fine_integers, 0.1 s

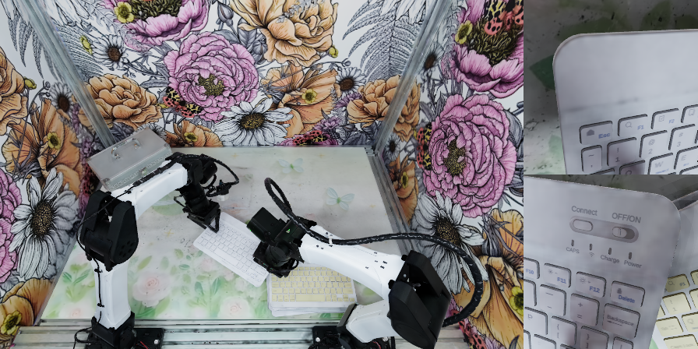R 174 -82 108, 14 23 -96, -46 -85 -27, 40. L 300 92 101, -26 -25 -93, -50 -79 35, 41. Camera -147 -66 877, 65 0 -76, -1 -100 0
17419,-8246,10824,-27876,7064,-1141,3958,29955,9244,10137,26956,-8072,-2536,4102

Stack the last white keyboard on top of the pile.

17704,-8600,13648,-26711,4361,-1449,3969,27902,4791,12968,26290,-6489,-1526,4042
